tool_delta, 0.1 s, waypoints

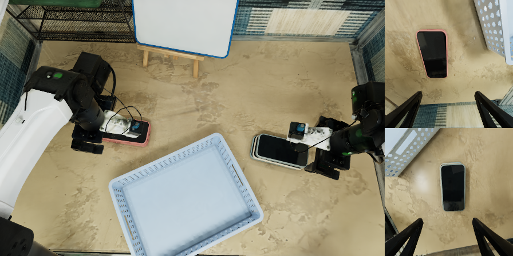R 302 629 152, -23 97 5, 29 2 96, 93. L -238 623 206, -9 100 1, -14 -1 -99, 93. Camera 756, -1 95 32, 100 1 0

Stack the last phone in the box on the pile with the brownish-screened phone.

R503498495498501500501 L500500500500500499501
